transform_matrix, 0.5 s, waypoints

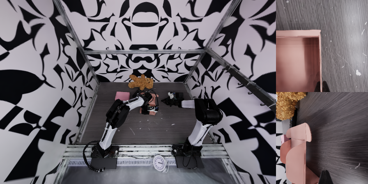R 433 -203 45, 48 67 -56, -11 -59 -80, 0. L 304 -37 29, -9 -32 -94, -98 18 3, 4. Camera -48 65 802, 62 -1 -78, -1 -100 0
right matrix: 0.868 -0.113 0.484 0.433 -0.450 -0.589 0.671 -0.203 0.209 -0.800 -0.562 0.045; gripper: 0.000
left matrix: -0.158 -0.984 -0.087 0.304 -0.932 0.177 -0.316 -0.037 0.326 0.031 -0.945 0.029; gripper: 0.004

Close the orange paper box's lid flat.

right matrix: 0.866 -0.100 0.490 0.436 -0.447 -0.593 0.669 -0.204 0.224 -0.799 -0.558 0.051
left matrix: -0.151 -0.985 -0.078 0.309 -0.934 0.168 -0.315 -0.037 0.324 0.026 -0.946 0.027; gripper: 0.000
